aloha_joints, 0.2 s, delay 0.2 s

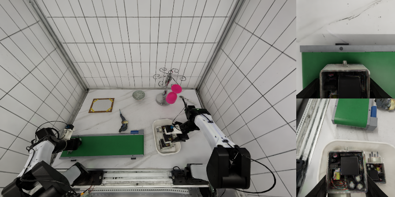R joints -1 81 58 -76 -37 -104, 196 -207 143, -11 61 -79, 98 17 -1, 59. L joints 45 64 33 -44 15 41, 180 422 67, 37 0 -93, 2 -100 1, 73. Camera -54 -65 800, 65 0 -76, 0 -100 0
[0.789, 1.121, 0.584, -0.763, 0.262, 0.718, 0.78, -0.018, 1.409, 1.009, -1.330, -0.652, -1.810, 0.63]

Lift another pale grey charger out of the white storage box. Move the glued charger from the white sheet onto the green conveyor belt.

[0.785, 1.099, 0.657, -0.871, 0.261, 0.714, 0.78, -0.018, 1.409, 1.009, -1.330, -0.652, -1.810, 0.48]
